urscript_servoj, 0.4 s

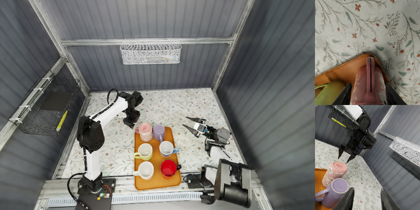R joints -17 63 13 75 -77 -9, 246 -205 254, 47 87 10, 71 -45 55, 37. L joints -31 116 104 -79 1 -97, 329 108 120, -3 0 -100, 91 -41 -3, 48. Camera -142 -37 874, 64 -2 -77, -4 -100 -1
servoj([-0.3040, 1.1018, 0.2322, 1.3163, -1.3435, -0.1551]) # right
rq_move(151) # right
servoj([-0.5341, 2.0220, 1.8075, -1.3748, 0.0168, -1.6875]) # left
rq_move(120) # left

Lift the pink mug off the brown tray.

servoj([-0.3128, 1.0844, 0.2265, 1.3540, -1.3480, -0.1545]) # right
rq_move(149) # right
rq_move(123) # left
